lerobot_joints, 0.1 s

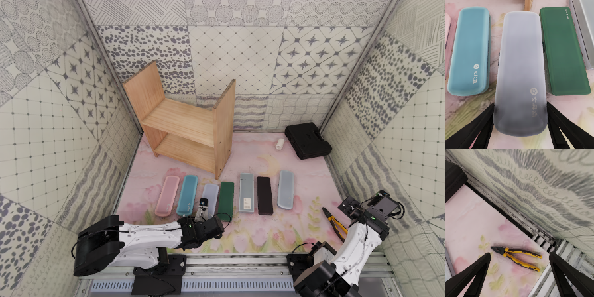R joints -51 44 36 -42 0 -1, 152 -485 152, 41 -50 -76, -77 -64 0, 92. L joints -70 67 25 -28 -34 -55, 159 139 46, 60 -8 -80, -14 -99 -1, 75. Camera -122 63 898, 63 -1 -78, 0 -100 1
{"right_j1.pos": -50.7, "right_j2.pos": 43.8, "right_j3.pos": 36.3, "right_j4.pos": -41.9, "right_j5.pos": -0.3, "right_j6.pos": -1.0, "right_grip.pos": 100, "left_j1.pos": -69.6, "left_j2.pos": 67.0, "left_j3.pos": 25.2, "left_j4.pos": -28.3, "left_j5.pos": -34.4, "left_j6.pos": -54.9, "left_grip.pos": 82}

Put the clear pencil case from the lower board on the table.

{"right_j1.pos": -50.7, "right_j2.pos": 43.8, "right_j3.pos": 36.3, "right_j4.pos": -41.9, "right_j5.pos": -0.3, "right_j6.pos": -1.0, "right_grip.pos": 100, "left_j1.pos": -65.8, "left_j2.pos": 71.4, "left_j3.pos": 20.1, "left_j4.pos": -14.0, "left_j5.pos": -36.2, "left_j6.pos": -53.6, "left_grip.pos": 64}
